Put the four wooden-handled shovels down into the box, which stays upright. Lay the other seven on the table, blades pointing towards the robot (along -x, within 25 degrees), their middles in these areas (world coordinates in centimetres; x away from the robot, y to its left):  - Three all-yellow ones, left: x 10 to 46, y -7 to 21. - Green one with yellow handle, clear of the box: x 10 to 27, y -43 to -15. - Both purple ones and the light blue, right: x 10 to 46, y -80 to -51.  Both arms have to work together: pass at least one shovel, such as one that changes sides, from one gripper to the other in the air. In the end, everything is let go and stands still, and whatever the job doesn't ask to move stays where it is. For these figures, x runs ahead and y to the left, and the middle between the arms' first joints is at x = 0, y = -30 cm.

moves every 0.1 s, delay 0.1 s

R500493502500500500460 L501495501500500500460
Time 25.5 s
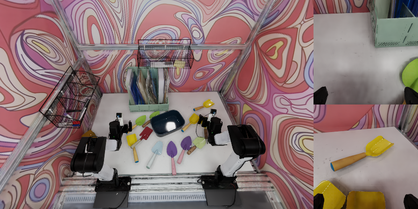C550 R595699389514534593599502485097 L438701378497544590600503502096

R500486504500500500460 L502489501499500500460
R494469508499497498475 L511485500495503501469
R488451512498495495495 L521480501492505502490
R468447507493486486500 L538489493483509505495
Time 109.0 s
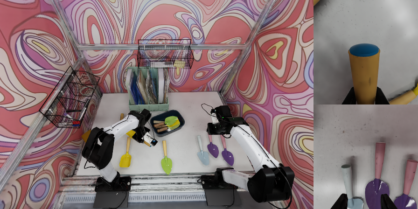C550 R587684350500593536600500501040 L476702342511599493449500414022

L439493510500436504490
L439497507501435503490
L439499506502434503490
L440501504503434503490
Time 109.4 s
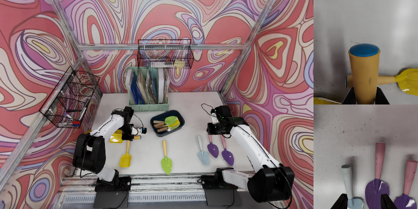C550 R587684350500593536600500501040 L455701344511599498514496401022

L441501503504434503490
L442504500505434502490
L442507497506435502490
L447512495506438502490
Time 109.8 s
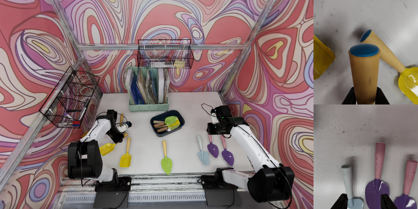C550 R587683350500593536600500501040 L437703342509600504574496433022

L450515494506442503490
L461520497506453504490
L468523500507463504490
L479520505507477505490
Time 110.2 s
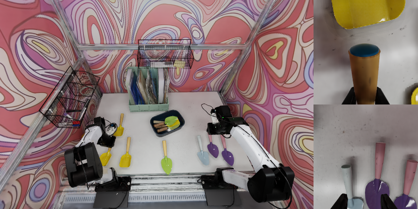C550 R587683350500593536600500501040 L424710336506600507599495485022

L485516509507487505490
L489510511506494505490
L491507510505497505490
L492503508504499505490
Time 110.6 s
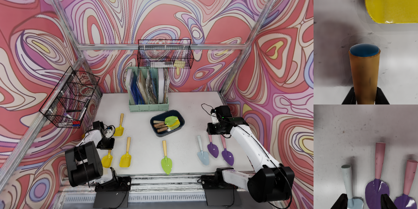C550 R587683350500593536600500501040 L421716335504599511600496499022

L493501507503499504490
L493500506502500504519
L494499505502500504519
L493492505502500504517
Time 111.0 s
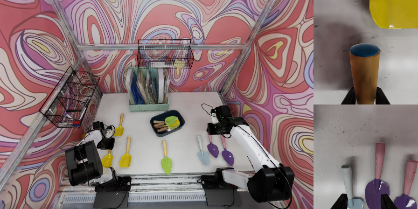C550 R587683350500593536600500501040 L421717336503599512600497500031

L493485506502500504500
L494469505502500504500
L494453506502500503500
L495441504502500503500
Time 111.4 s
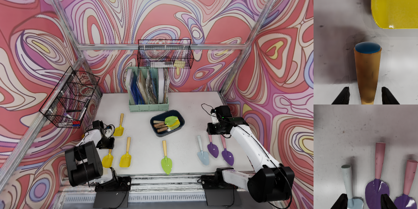C550 R587683350500593536600500501040 L420713337502599512600498500040

L498439499
L501450491497500501500
L503460487495500500500
L504474486495500500500
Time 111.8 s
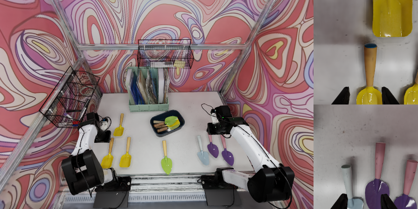C550 R587683350500593536600500501040 L419696339501599516600499501040

L503481489497501501500
L501488493
L499490497
L498490501
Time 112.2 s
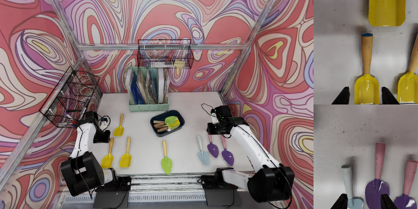C550 R587683350500593536600500501040 L420692336503599511600497501040

L498490502502501503500
L498490503502501503500
L497492503502500503500
L499496501
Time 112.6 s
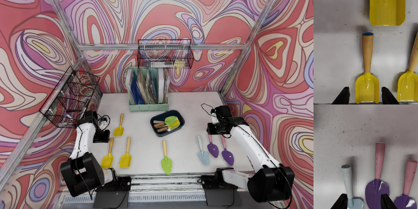C550 R587683350500593536600500501040 L419690336501599512600499501040

hold
hold
hold
hold
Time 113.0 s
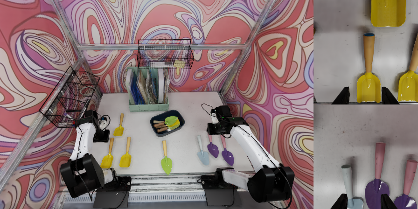C550 R587683350500593536600500501040 L419690336500599512600500501040

hold
hold
hold
hold
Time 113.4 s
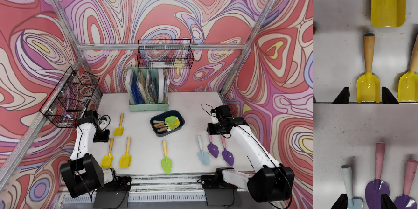C550 R587683350500593536600500501040 L419690336500599512600500501040

hold
hold
hold
hold
